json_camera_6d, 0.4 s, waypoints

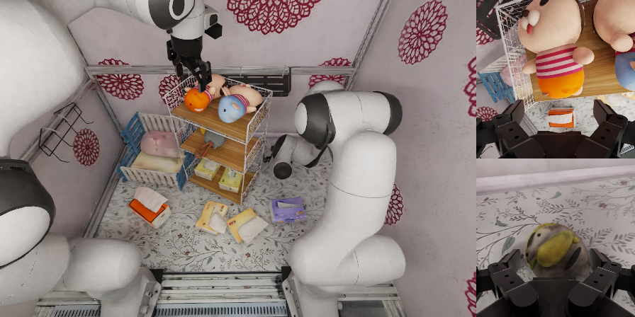R 204 4 1119, 11 -13 98, 99 13 -10, 85. L -141 -229 632, -13 49 86, 77 60 -23, 85. Camera 878, 1 -65 -76
{"right": {"position": [0.204, 0.004, 1.119], "rotation": [0.118, -0.983, -0.144, 0.987, 0.132, -0.096], "gripper": 0.085}, "left": {"position": [-0.141, -0.229, 0.632], "rotation": [0.629, -0.635, 0.448, 0.767, 0.600, -0.226], "gripper": 0.085}}

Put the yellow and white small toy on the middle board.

{"right": {"position": [0.209, -0.004, 1.119], "rotation": [0.108, -0.979, -0.173, 0.987, 0.127, -0.102], "gripper": 0.032}, "left": {"position": [-0.141, -0.229, 0.632], "rotation": [0.629, -0.635, 0.449, 0.767, 0.600, -0.226], "gripper": 0.085}}
